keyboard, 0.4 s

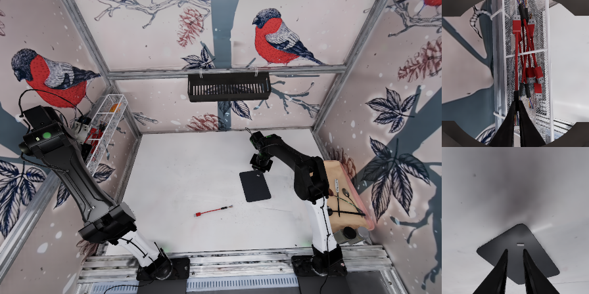R 188 851 535, -5 100 4, 90 6 -44, 25. L -505 508 391, -46 79 41, 86 52 -2, 7. Camera 891, -1 77 64, 100 1 0

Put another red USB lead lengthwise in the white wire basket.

R> d1 f3 L> f2 w1 i1 l1 x7
